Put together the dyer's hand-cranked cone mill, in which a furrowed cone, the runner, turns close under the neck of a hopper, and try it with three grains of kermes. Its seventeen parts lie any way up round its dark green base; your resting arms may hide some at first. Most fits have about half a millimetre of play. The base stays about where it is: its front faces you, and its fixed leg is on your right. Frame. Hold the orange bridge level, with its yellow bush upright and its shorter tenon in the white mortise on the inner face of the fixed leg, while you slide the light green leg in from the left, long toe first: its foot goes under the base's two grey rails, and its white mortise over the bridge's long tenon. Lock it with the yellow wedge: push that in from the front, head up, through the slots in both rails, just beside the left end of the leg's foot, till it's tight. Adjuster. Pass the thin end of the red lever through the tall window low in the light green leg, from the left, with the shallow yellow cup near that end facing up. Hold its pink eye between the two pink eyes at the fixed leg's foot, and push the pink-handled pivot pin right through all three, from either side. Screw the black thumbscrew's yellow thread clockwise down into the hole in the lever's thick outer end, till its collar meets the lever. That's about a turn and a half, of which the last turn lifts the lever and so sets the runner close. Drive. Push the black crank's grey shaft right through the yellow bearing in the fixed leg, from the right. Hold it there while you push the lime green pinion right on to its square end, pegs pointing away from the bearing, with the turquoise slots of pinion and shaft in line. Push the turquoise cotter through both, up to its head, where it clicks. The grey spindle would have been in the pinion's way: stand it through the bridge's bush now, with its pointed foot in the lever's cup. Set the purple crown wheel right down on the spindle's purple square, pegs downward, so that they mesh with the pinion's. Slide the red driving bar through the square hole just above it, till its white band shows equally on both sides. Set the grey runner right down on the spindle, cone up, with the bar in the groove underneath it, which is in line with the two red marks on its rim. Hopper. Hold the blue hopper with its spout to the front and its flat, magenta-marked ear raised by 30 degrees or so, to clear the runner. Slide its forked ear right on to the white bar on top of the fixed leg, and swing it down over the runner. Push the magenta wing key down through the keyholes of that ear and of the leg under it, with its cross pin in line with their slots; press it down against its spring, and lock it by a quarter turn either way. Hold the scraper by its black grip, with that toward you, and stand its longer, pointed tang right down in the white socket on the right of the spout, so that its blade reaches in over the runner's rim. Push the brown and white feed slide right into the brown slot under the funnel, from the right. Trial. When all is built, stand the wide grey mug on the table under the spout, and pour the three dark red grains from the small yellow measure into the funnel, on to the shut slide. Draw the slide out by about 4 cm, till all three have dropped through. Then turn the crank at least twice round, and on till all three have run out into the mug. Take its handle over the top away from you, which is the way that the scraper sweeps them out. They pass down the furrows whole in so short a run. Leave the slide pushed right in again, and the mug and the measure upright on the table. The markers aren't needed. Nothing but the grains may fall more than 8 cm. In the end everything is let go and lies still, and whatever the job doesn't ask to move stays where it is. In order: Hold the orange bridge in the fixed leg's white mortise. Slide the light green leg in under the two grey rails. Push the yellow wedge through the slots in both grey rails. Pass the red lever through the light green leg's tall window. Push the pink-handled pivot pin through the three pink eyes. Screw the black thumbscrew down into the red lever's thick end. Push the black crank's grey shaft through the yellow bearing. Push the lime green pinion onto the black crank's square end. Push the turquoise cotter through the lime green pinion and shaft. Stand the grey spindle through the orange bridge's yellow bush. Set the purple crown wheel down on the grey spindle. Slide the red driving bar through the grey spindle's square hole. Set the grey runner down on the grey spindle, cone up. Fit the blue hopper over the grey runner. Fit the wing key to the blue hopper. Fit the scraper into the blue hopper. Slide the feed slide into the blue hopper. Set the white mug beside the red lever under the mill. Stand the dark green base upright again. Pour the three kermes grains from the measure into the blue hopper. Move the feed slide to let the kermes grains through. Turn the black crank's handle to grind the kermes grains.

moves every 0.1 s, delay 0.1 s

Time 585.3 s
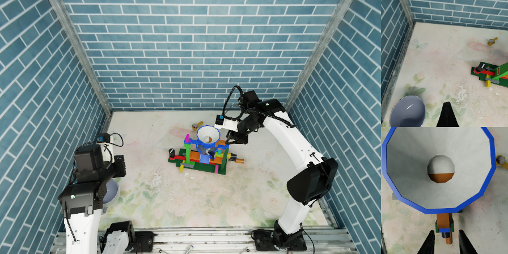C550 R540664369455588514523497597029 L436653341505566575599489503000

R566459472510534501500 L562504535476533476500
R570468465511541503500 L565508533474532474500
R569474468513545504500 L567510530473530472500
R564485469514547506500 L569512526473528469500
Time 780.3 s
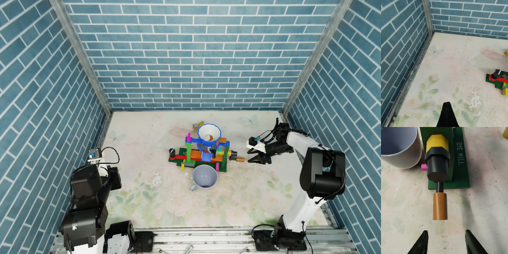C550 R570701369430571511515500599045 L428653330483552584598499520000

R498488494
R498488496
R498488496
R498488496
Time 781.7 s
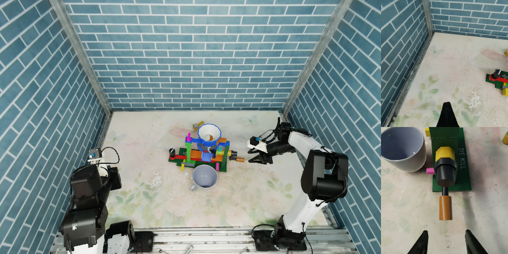C550 R569697368429570511514499599045 L428653330483552584598499520000

R481519500
R478521501
R480521503
R482521504
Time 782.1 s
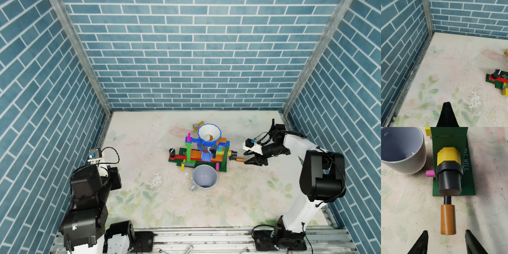C550 R564701367429570510513498599045 L428653330483552584598499520000

R486519504
R488518503
R492517502
R494516501
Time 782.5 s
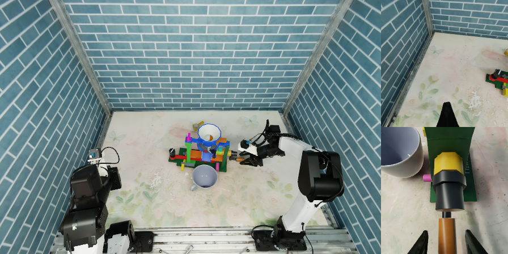C550 R560704369429569512514497599045 L428653330483552584598499520000

R496515500
R497515498
R497515497497500498500
R497515496497500498500
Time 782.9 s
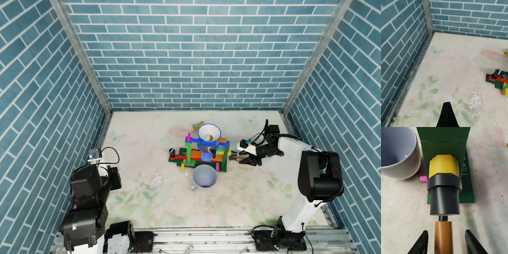C550 R560704370429569513514495599045 L428653330483552584598499520000

R498513496497500498500
R500509498
R502505500
R502503501
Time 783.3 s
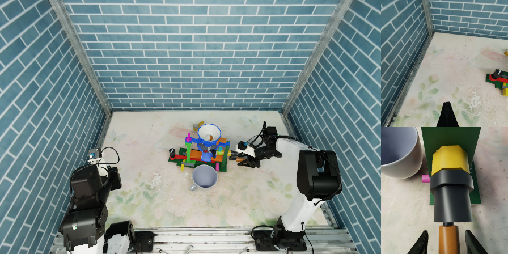C550 R558707368429569511514498599045 L428653330483552584598499520000

R501502500
hold
hold
hold
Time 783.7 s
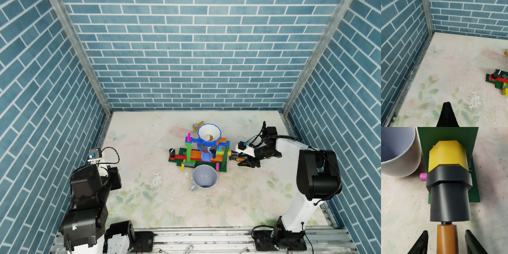C550 R559707369430570512514498599045 L428653330483552584598499520000

hold
R500500500500500500495
R500500499500500500495
R500500500500500500495
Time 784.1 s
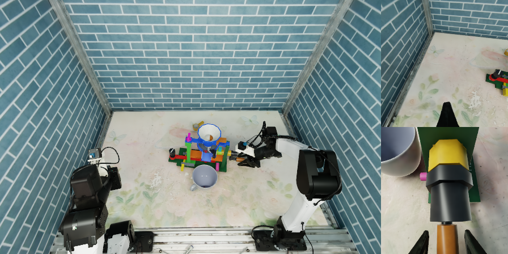C550 R559708369430571512514498599042 L428653330483552584598499520000

R500500500500500500495
R500499500500500500495
R500499500500500500495
R500499500500500500495
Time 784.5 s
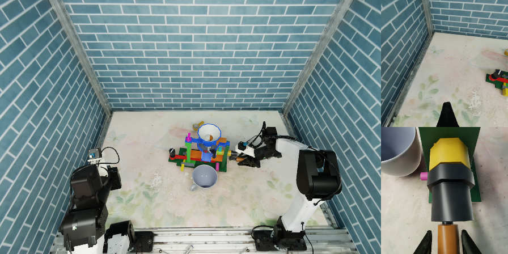C550 R559708368430571512514498599035 L428653330483552584598499520000

R500499500500500500495
R500499501500500500495
R500499500500500500495
R500499500501500500495
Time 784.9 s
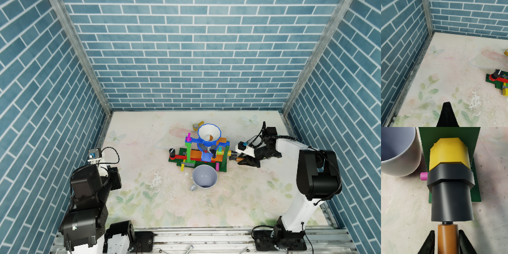C550 R559708368430571512514498599028 L428653330483552584598499520000

R500499500500500500495
R500499500500500500495
R500499500500500500495
R500499500500500500495
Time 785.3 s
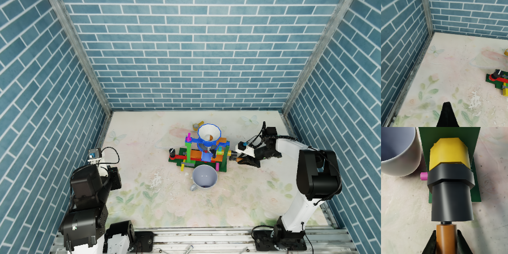C550 R559708368430571512514498599022 L428653330483552584598499520000

R500499501500500500495
R500499501500500500495
R500499500500500500509
hold
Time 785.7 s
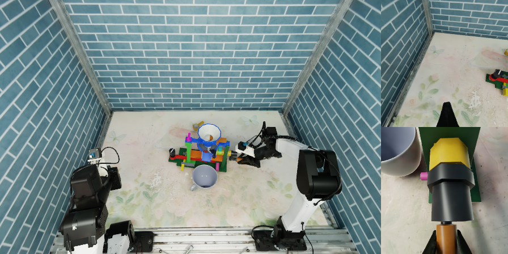C550 R559708368430571512514498599022 L428653330483552584598499520000

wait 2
R500499498
R499499496
R499498491
R498498486
R497495481
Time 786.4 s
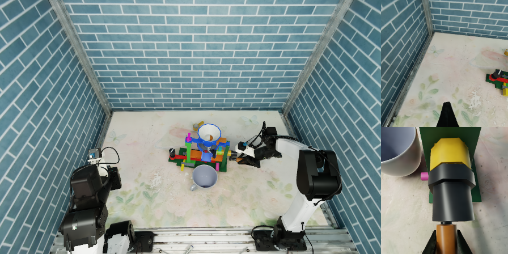C550 R559708368430571511514498599022 L428653330483552584598499520000

R497492479
R497489480502500500500
R498487480503500500500
R498484484505500500500
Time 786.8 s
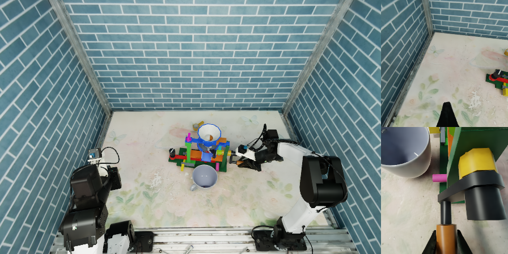C550 R558705362430571512514498599022 L428653330483552584598499520000

R499482486507500499500
R499480490508500499500
R499479493509500499500
R500479497509500499500
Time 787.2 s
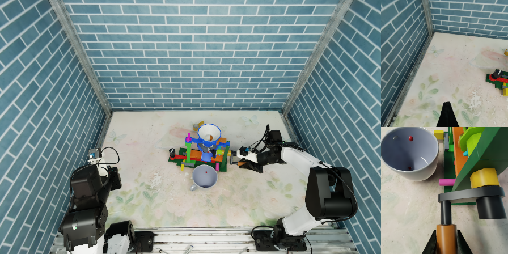C550 R557700359431570516514492599022 L428653330483552584598499520000

R500479500510500499500
R501479504510500499500
R501479507510500499500
R502478512510501499500
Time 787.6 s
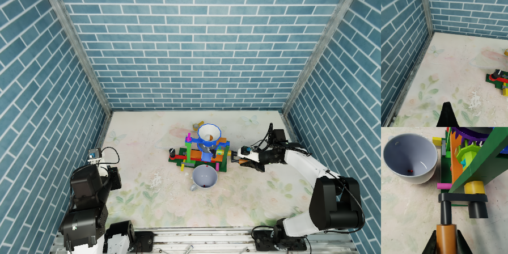C550 R557694359432570522514482597022 L428653330483552584598499520000

R504476516511501499500
R504475521511501499500
R505475524512501499500
R506478528511500499500
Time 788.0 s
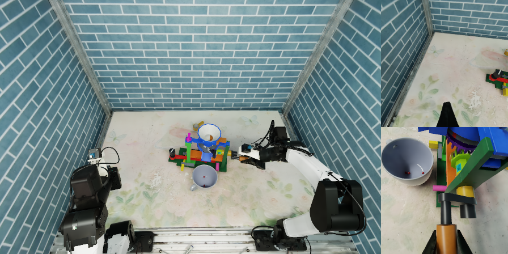C550 R557690360432569525514479597022 L428653330483552584598499520000

R506483529510500499500
R505489529508500499500
R505494528506500500500
R505498528505500500500
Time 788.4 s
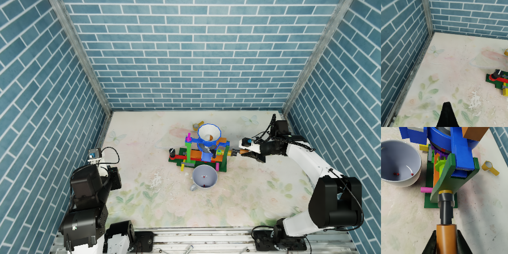C550 R558685368433568530514472595022 L428653330483552584598499520000

R505501528504500500500
R505506526503499500500
R505509524501499501500
R504512521500499501500
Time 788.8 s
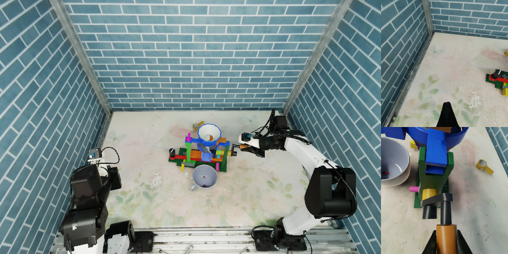C550 R559686375434568530514472595022 L428653330483552584598499520000

R504514517499499501500
R503516513498499502500
R502518510497499502500
R502519506496499502500
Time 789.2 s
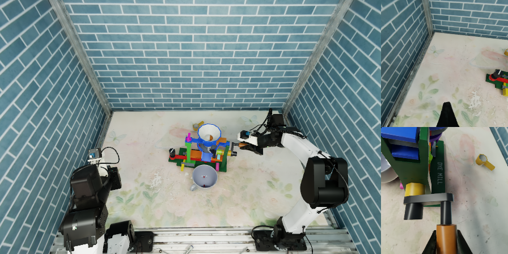C550 R560691380434569528515475596022 L428653330483552584598499520000

R501520503495499503500
R501519499494498503500
R500520496493498503500
R499518492493498504500
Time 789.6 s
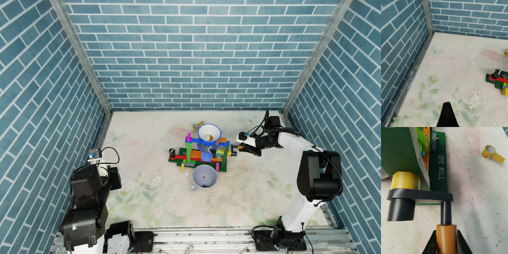C550 R560698380434571524515481597022 L428653330483552584598499520000

R498516489493499504500
R497514486494499504500
R496516483493499505500
R496513484494499505500
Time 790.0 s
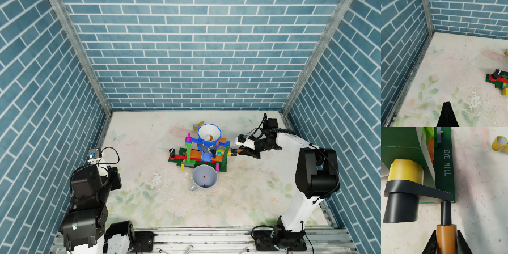C550 R560703378434572519515487598022 L428653330483552584598499520000

R496511484494499505500
R496508485495499505500
R496507486495499504500
R497505488496499504500
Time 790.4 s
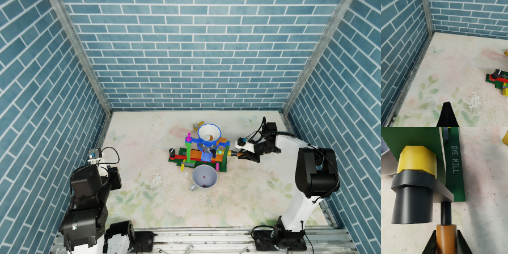C550 R560706374433572515515493599022 L428653330483552584598499520000

R498503489497499503500
R498503487497500503500
R498503487497500503500
R498501488498500503500
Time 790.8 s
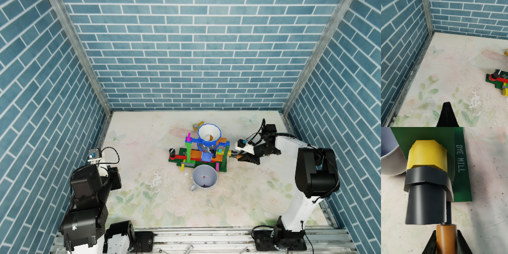C550 R559707372432572513514495599022 L428653330483552584598499520000

R499499491
R500499492
R500499494
R500499495
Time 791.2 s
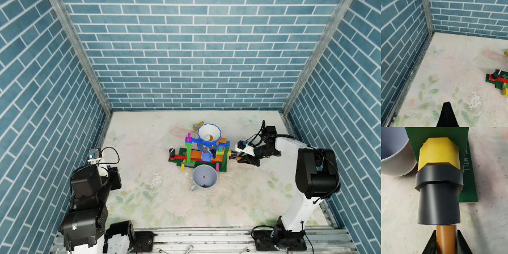C550 R559708370431571512514498599022 L428653330483552584598499520000

R500499496
R500499496
R500498497
hold
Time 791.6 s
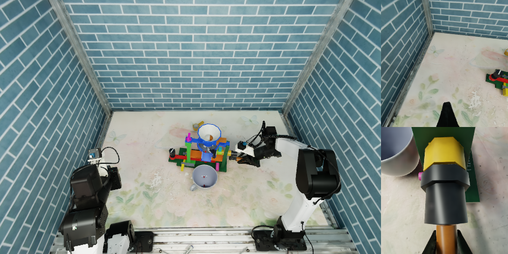C550 R559708369430571512514498599022 L428653330483552584598499520000

hold
hold
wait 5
R500500500500500500490
R501501500
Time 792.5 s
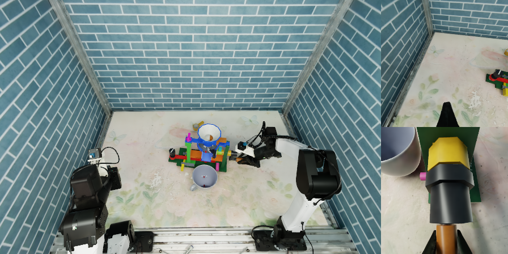C550 R559708369430571511514498599022 L428653330483552584598499520000

hold
hold
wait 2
R500501499499500500525
R500501499499500500525
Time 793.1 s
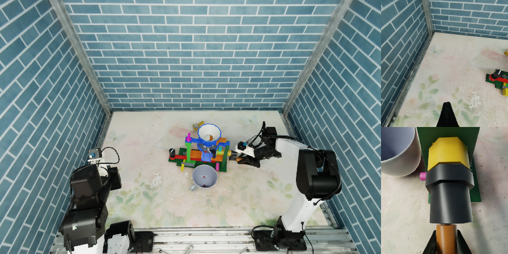C550 R559708369430571511514498599021 L428653330483552584598499520000

R500500500500500500518
hold
hold
hold
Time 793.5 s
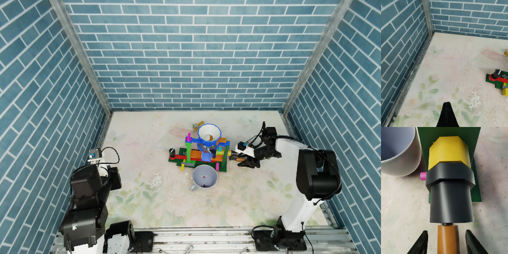C550 R559708368430571511514498599046 L428653330483552584598499520000

hold
R502498500
R505497500
R511490499
R517484499
R522476499
R525468501
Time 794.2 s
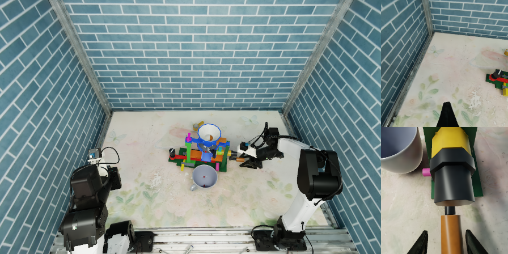C550 R562707367430571510516501599046 L428653330483552584598499520000

R523468499
R521470496
R513478494
R508483494
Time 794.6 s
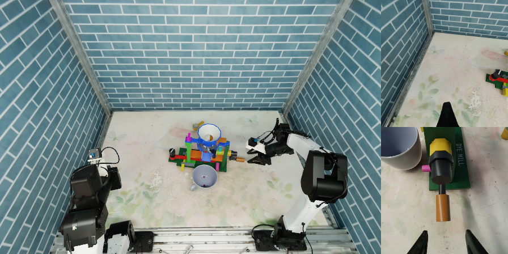C550 R569700368431571513517498599046 L428653330483552584598499520000

R503488496
R502490499
R502491502
R502491503
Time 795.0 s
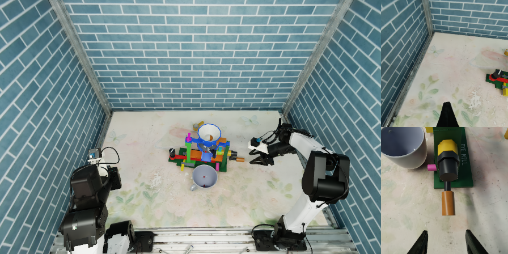C550 R571698366431571510515500599046 L428653330483552584598499520000

R502491504
R502492503
R501493503
R500495501
